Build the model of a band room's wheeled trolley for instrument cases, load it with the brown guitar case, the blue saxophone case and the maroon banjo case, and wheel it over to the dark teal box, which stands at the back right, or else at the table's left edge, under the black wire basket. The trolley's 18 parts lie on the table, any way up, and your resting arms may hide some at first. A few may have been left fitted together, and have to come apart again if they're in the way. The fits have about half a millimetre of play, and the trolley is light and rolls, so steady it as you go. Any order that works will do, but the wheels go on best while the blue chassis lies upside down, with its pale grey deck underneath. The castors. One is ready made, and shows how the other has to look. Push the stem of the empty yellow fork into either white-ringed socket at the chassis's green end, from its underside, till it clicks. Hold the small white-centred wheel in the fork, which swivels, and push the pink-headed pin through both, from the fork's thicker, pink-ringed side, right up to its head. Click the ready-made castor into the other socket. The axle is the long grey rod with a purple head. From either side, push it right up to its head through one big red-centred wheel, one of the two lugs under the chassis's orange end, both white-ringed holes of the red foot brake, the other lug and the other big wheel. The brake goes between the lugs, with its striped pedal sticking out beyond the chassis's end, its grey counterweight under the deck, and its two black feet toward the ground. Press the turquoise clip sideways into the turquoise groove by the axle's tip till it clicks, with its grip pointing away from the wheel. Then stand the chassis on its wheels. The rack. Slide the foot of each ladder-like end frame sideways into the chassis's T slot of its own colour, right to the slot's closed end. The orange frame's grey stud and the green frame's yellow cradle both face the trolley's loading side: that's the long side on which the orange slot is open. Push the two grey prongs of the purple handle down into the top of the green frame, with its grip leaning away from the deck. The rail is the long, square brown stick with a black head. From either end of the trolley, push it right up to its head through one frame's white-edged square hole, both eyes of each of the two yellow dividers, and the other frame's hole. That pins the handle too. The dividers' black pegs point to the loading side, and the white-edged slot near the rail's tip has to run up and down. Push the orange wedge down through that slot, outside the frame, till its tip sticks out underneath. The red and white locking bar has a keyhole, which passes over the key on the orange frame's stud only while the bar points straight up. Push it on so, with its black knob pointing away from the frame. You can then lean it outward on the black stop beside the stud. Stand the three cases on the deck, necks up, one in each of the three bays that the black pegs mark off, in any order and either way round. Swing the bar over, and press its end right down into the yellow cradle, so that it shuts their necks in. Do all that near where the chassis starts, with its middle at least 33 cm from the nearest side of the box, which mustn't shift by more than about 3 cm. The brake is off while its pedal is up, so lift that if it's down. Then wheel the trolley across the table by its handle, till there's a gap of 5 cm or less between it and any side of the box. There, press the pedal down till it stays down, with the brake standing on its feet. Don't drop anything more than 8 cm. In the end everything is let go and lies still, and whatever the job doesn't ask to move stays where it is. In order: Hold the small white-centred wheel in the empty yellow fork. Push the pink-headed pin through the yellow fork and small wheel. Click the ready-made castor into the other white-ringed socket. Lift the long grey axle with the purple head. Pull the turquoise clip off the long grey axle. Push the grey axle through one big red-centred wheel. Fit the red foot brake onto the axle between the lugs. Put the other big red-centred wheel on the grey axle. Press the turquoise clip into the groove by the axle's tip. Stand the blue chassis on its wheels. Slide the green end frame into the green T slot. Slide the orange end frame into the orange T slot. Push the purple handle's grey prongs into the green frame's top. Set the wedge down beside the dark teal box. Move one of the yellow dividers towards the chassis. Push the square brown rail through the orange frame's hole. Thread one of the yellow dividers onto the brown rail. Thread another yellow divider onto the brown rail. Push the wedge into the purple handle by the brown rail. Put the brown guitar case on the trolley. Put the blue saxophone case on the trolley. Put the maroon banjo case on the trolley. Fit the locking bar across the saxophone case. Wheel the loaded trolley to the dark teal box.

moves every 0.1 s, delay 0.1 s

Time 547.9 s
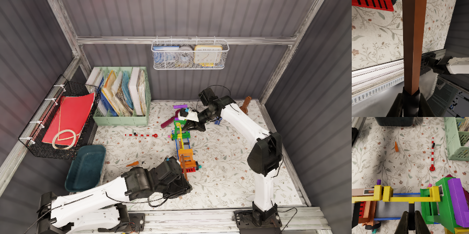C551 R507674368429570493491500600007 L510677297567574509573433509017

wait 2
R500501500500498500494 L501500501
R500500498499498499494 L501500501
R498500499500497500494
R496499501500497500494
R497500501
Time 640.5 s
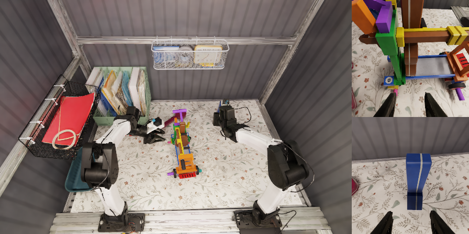C551 R561688403508552585600500491048 L481685364586551506508499400037

R503493514505499501500
R503493514504499501500
R502494514504499500500
R501493513504499500500
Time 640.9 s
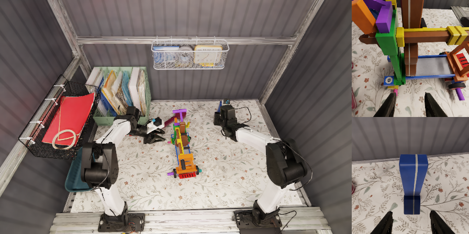C551 R563689404508553585600500490048 L481685364586551506508499400037

R499491511505499501500
R499489509505499501500
R499488509505499501500
R499489508504500501500
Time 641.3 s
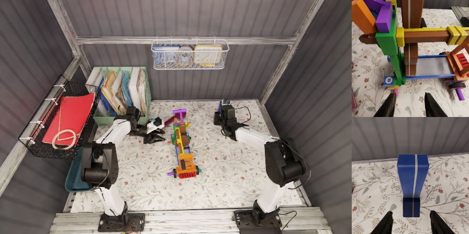C551 R563690405508552585600499491048 L481685364586551506508499400037

R499489508504500501500
R499490507504500501500
R500494505
R500498502
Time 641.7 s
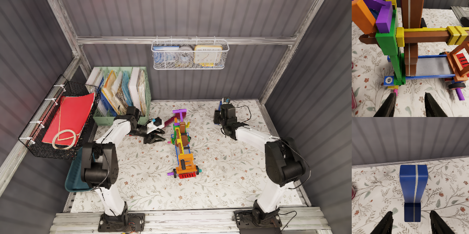C551 R563687407508550586600501491048 L481685364586551506508499400037

hold
hold
hold
R500505505498500499500
R501509510496500499500
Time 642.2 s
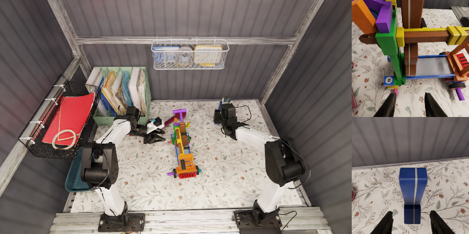C551 R563687407508549587600501491048 L481685364586551506508499400037

R502511515496500499500
R504513513496500499500
R503513510496500499500
R502510506496500499500
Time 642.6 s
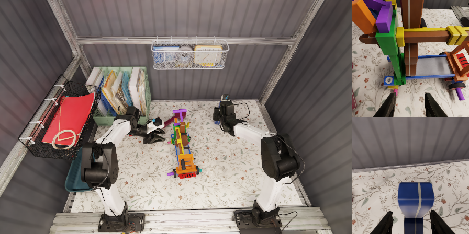C551 R563688413508549587600501490048 L481685364586551506508499400037

R501509504497500500500
R502509503
R503511504497500499500
R503511505
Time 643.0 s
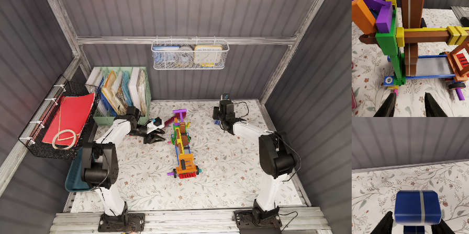C551 R563691416508550586600501490048 L481685364586551506508499400037

R502509505
R501507503
R501504501
R501503499
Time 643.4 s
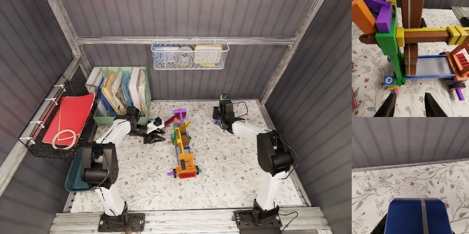C551 R564692417508551586600500490048 L481685364586551506508499400037

R501503499
R501503499
R501503499
R501503499
R501503499
R501502499
R500502499
R500502499
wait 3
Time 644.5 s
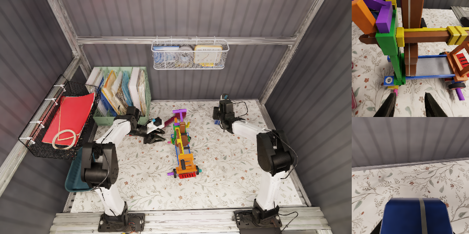C551 R564693417509552585600500490048 L481685364586551506508499400037

hold
hold
R500499500500500500460
R500500500500500500460
R500500500500500500472
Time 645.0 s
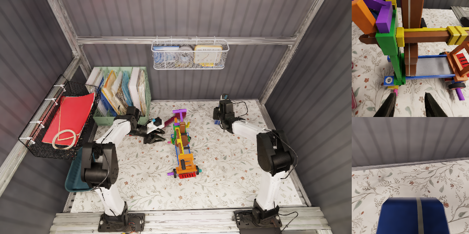C551 R564693417509552585600500490028 L481685364586551506508499400037

R500500499500500500473
R500500499500500500473
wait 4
R498494498498498500490 L495506491494499500500
R495489496496496499490 L490512482488498499500
R491481496496491498490 L488519474481496499500
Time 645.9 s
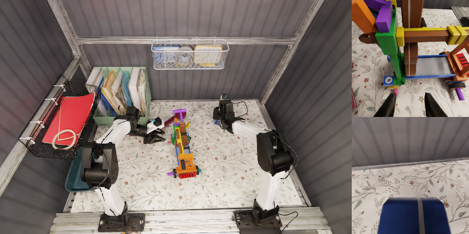C551 R564693417508553584600499491029 L480687363586552506509496400037

R488473496496486497490 L489521470477494498500
R485469495498480497490 L496520470475494498500
R484466493499476497490 L501518471474494498500
R484465490501473497490 L505516474474494498500
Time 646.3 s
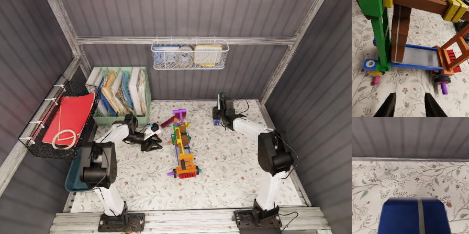C551 R560692416497560580600495507029 L478694355585552499514475404037

R482464489502472497490 L507516474473493498500
R480464487503470498490 L509516476473493499500
R479463486504470498490 L511516478474494499500
R479462484505469499490 L515513484477494499500
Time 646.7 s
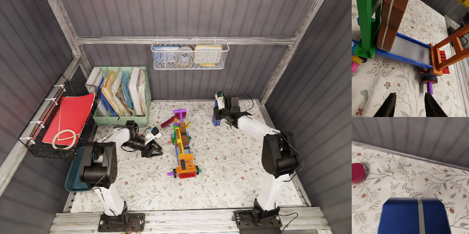C551 R557688413479563575594493532029 L479699348585551493521454414037

R479461482506469499490 L517513488479495499500
R479459480508468500490 L520512492480495500500
R480458478509468501490 L521511496482496500500
R481457475510469502490 L522510497483496500500
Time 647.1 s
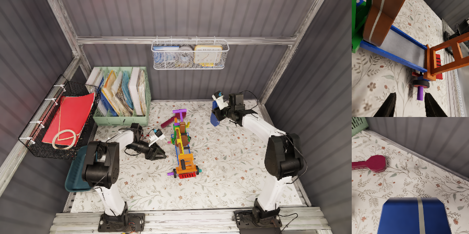C551 R552684408460562567582491557029 L484701345585550488524441423037

R481457473511469503490 L523510497483496500500
R481461469510469502490 L523509496485497500500
R480465465508470502490 L523509494487499500500
R477474459505470501490 L515508495490499500500
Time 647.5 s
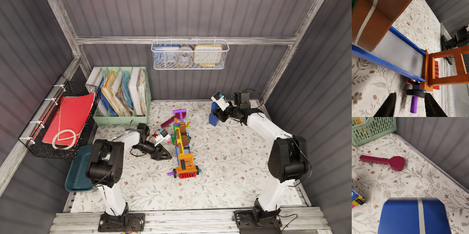C551 R548678401443559557564489576029 L491703344585550484526432431037

R476481454502470501490 L508507497492499500500
R474486450500470501490 L503505498494499500500
R474488448498471502490 L502505498495499500500
R478486457499477503490 L502505498496500499500
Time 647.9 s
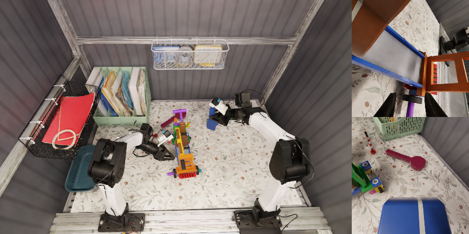C551 R544680391432562539543490590029 L492703344585549482527430434037

R477484454499477504490 L502505498497500499500
R476482451499476505490 L502505498
R479481456499479505490 L501502499
R479479453498478507490
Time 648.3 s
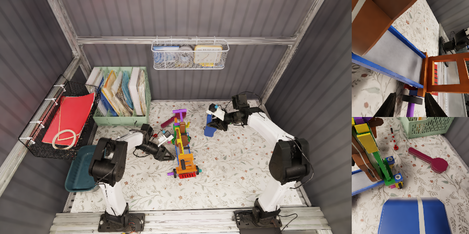C551 R539681381426563525527494596029 L493704344585549482527429435037

R480478449498477509490
R482478454498480509490
R481475452497480510490
R481474453497481511490
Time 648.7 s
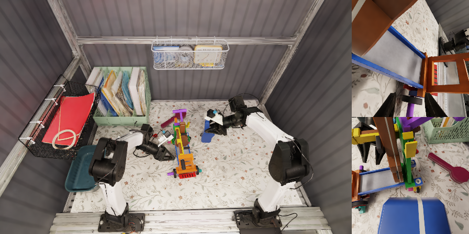C551 R534680370421560507507498600029 L493704344586548482527428436037

R483474457497483511490
R482474463498486511490
R482475468499488510490
R482476471499490509490
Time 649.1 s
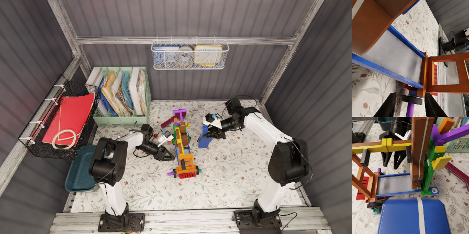C551 R530678363418557496495500600029 L493705344586548482527428436037

R487478476499493508490
R489481479498495507490
R490484481498496506490
R488487481497496505490
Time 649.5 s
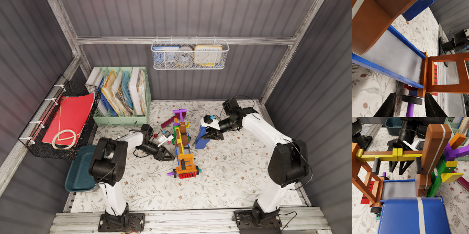C551 R526676360416554492490498599029 L493705344586548482527428436037

R488489481497496505490
R488489482496497505490
R489489483496498505490
R492488484496498505490
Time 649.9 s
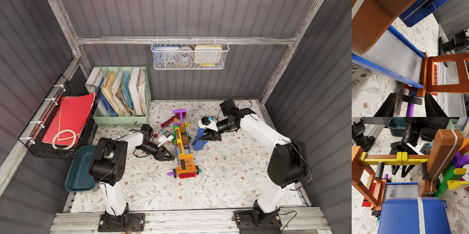C551 R523677358416554490487499599029 L493705344586548482527428436037

R494487486497498505490
R496487487497498505490
R497487487497499505490
R497487486497499505490
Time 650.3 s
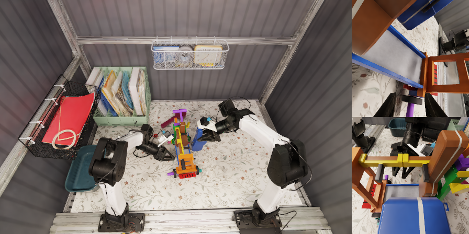C551 R523677357416554490487498599029 L493705344586548482527428436037

R497487486497498504490
R497487489497498504490
R498491492497499503490
R499496496
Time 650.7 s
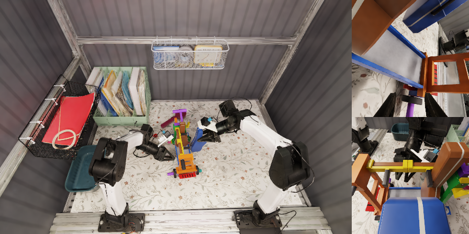C551 R522674355414550488486499599029 L493705344586548482527428436037

R500498498
hold
hold
hold
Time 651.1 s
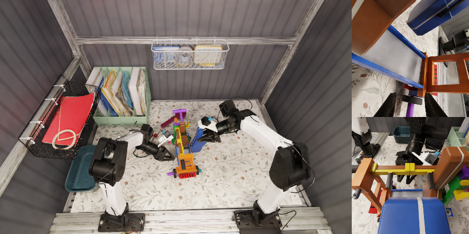C551 R522673354414549488486501599029 L493705344586548482527428436037

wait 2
R499503500500500496490
R497505500500501493490
R491503501501501494490
R485500505503501495490
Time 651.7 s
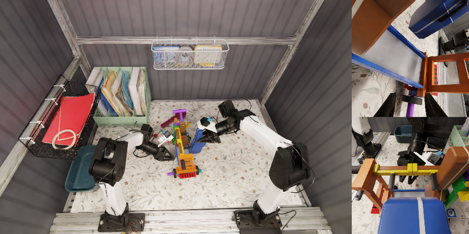C551 R521673353415551486485502599029 L493705344586548482526428436037

R482499507503502496490
R480500509504503497490
R480504509504503497490
R481506510503503498490
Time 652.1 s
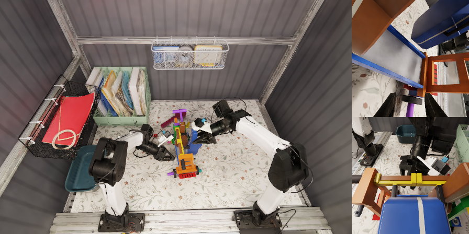C551 R514672351416552485484503599029 L493705344586548481526428436037

R486506511503504498490
R488508511503503498490
R489510511503503498490
R490511509503502498490
